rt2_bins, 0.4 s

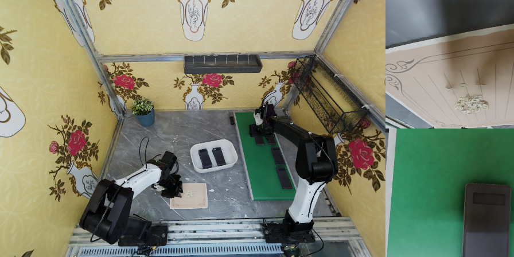R 483 -269 99, 48 2 -88, 3 -100 -1, 61. L 168 155 48, -12 -40 -91, 96 -28 -1, 19. Camera -119 85 871, 64 0 -77, -2 -100 -2

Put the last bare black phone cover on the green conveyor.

0 105 169 130 127 128 136 87 128 128 128 128 128 128 200
